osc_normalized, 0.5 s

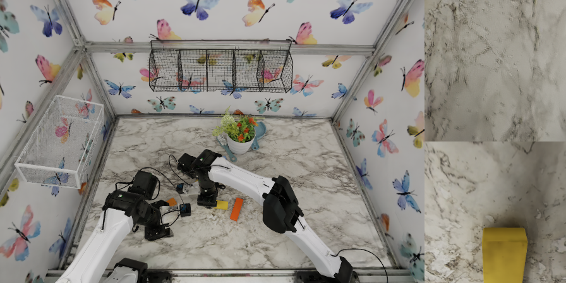R 273 76 56, -1 -9 -100, 99 -12 0, 55. L 148 209 130, 7 -40 -91, -99 -16 -1, 50. Camera -101 85 885, 62 -2 -79, -1 -100 2

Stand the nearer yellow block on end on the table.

[-0.008, -0.017, -0.179, -0.005, -0.003, -0.006, -0.25, 0.000, 0.000, 0.000, 0.000, 0.000, 0.000, -0.15]
